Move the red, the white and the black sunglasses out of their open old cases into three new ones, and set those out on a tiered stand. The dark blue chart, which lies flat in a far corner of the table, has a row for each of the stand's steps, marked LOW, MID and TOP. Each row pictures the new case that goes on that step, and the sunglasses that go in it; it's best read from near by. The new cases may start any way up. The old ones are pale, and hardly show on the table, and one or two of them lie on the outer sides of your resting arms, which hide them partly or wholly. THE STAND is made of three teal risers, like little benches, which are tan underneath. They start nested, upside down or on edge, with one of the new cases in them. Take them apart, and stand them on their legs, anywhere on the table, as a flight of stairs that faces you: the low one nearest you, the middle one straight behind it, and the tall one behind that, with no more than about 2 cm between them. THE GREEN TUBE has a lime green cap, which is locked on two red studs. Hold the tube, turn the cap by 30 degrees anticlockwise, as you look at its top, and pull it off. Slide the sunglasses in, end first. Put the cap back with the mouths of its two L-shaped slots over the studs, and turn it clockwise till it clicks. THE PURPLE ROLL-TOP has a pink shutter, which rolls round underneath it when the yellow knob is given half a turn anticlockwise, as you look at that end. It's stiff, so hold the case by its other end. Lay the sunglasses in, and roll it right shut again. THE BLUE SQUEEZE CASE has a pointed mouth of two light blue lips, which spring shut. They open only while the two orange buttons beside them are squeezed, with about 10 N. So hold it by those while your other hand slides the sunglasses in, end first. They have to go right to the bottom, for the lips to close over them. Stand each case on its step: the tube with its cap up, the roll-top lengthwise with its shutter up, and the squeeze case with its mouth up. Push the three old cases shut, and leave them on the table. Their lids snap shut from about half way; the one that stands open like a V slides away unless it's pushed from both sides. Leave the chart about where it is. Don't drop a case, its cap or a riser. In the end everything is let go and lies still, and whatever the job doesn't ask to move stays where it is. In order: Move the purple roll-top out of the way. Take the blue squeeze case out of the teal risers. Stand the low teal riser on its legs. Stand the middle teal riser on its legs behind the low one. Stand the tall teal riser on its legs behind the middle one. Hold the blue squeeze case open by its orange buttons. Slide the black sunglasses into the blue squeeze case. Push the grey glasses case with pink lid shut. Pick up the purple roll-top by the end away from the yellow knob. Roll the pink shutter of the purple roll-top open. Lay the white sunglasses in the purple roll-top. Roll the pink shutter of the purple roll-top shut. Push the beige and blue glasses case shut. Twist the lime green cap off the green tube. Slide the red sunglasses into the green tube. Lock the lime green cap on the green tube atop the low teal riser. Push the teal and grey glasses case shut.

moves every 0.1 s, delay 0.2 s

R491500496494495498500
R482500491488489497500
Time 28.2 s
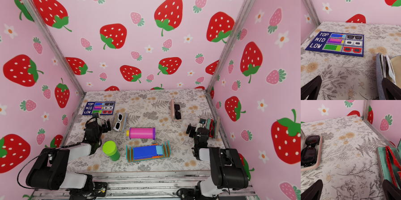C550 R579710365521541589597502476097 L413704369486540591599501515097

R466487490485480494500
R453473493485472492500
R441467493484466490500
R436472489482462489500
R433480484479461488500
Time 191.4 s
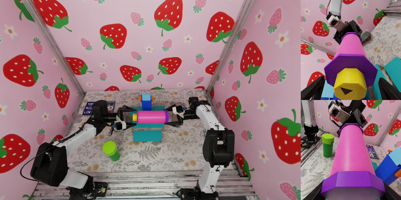C550 R520668355401516497493475597080 L479664352599512509495585447087

L500498500
L500498500
L500498500
L500498500
L500498500
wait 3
L500500500500500500460
L500500500500500500460
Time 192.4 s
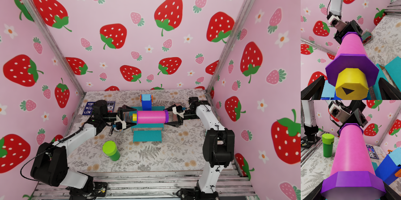C550 R520668355401516497493475597080 L479664352599511509495585447087

L500500499500500500460
L500499500500500500460
L500500500500500500461
L500500500500500500462
L500500500500500500462
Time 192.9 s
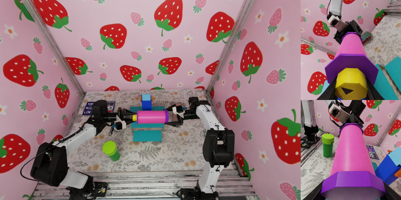C550 R520668355401515497493475597080 L479664352599511509495585447040

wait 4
L500500500490499499490
L500500500480498499490
L500500500466497498490
L500500500457496497490
L500500500446494496490
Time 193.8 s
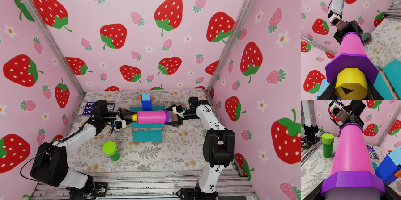C550 R520668355401515497493475597080 L479664352599511509497577436040

L500500500438494496490
L500499499432493495490
L500499500430493495490
L500499499428493495490
L500499499428493495490
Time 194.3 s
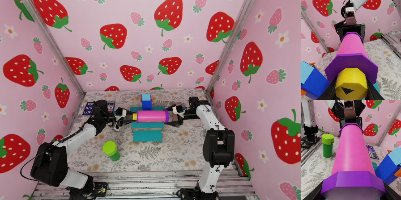C550 R520667355401515497494476597080 L479664351599511509507516402040

L500499499427493495490
L500499499427493495490
L500499500427493495490
L500499500427492495490
L500499500427492495490
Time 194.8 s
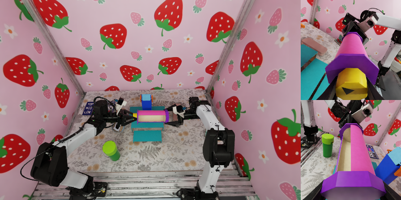C550 R520668355401515498494476597080 L479664351599512509515429431040

L500499500427492495490
L499499500429493495490
L499499500430493495490
L499499500439494496490
L499500500447495497490
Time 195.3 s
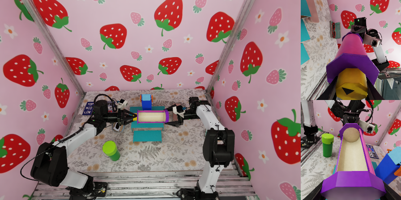C550 R520668355401515498494476597080 L479663351599512509511401511040

L499500500462496498490
L499500500473497498490
L499500500484498499490
L499501500490499499490
L499501500495500500490
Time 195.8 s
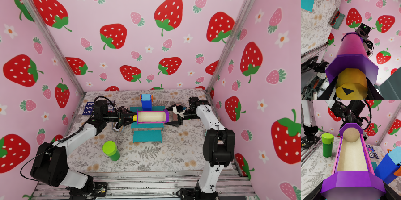C550 R520668355401515498494476597080 L479663351599512509506413549040

hold
hold
hold
L499501500499500500537
L499501500499500500537
L499500500499500500531
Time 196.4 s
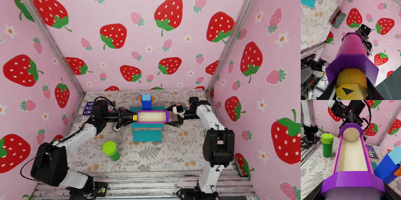C550 R520668355401515498494475597080 L479663351599512509506414551044

hold
hold
hold
hold
hold
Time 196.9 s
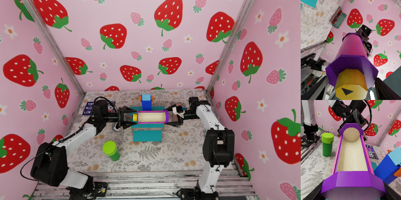C550 R520668355401516497493474596080 L479663351599512509506415553075

hold
L493500498501501500500
L485500495500502500500
L478500495
L475500494501501501500
L474498492505500502500
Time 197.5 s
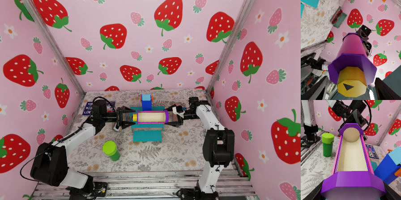C550 R520668355401516497493475597080 L474664351599513509505416555075

L473497491509499504500
L472500494515495509500
L472506498519491514500
L472514501522489521460
L470519504524488527460
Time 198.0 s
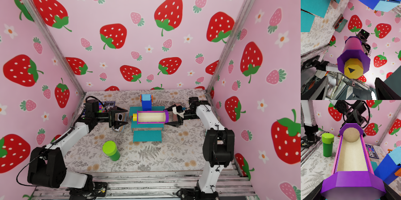C550 R520668355401516497493475597080 L463665352596519518509411545066

L467523507526489534466
L465526508527490538486
L464528508525494542493
L464530508524497545500
L463530509521501546500
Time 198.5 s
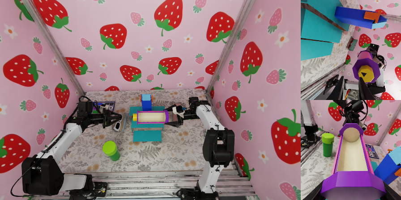C550 R520668355401516497493475597080 L453671355583542537536410524023

L463532508519503548500
L465535509516507548500
L466538511514509549500
L470545512509512548500
L471549511506514547500
